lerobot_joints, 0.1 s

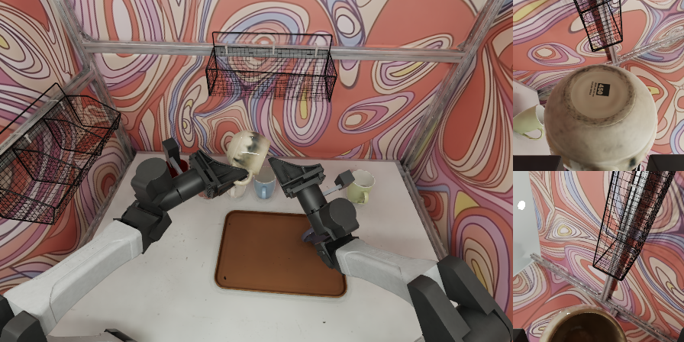R joints 33 92 48 69 2 67, 383 -20 326, 78 46 42, 52 -12 -84, 40. L joints -20 75 56 23 29 -69, 338 51 330, 65 -76 5, -32 -21 92, 14. Camera -85 -11 790, 69 5 -72, 6 -100 -1
{"right_j1.pos": 32.7, "right_j2.pos": 92.2, "right_j3.pos": 47.6, "right_j4.pos": 69.0, "right_j5.pos": 2.0, "right_j6.pos": 67.3, "right_grip.pos": 54, "left_j1.pos": -20.5, "left_j2.pos": 75.1, "left_j3.pos": 55.6, "left_j4.pos": 22.7, "left_j5.pos": 29.0, "left_j6.pos": -69.3, "left_grip.pos": 20}

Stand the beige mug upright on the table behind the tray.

{"right_j1.pos": 32.8, "right_j2.pos": 96.3, "right_j3.pos": 52.8, "right_j4.pos": 64.0, "right_j5.pos": 2.8, "right_j6.pos": 66.4, "right_grip.pos": 54, "left_j1.pos": -20.5, "left_j2.pos": 75.1, "left_j3.pos": 55.6, "left_j4.pos": 22.7, "left_j5.pos": 28.9, "left_j6.pos": -69.3, "left_grip.pos": 0}
